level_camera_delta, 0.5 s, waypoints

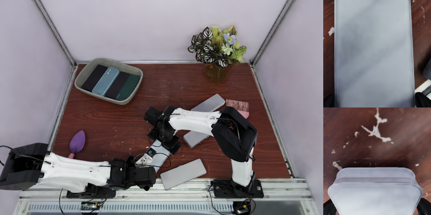R 5 814 296, -9 99 -10, 79 1 -61, 94. L -78 814 185, 27 89 38, 79 2 -61, 94. Camera 846, 0 85 53, 100 0 0

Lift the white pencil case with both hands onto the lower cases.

R502500500498500499500 L501501499499501499501
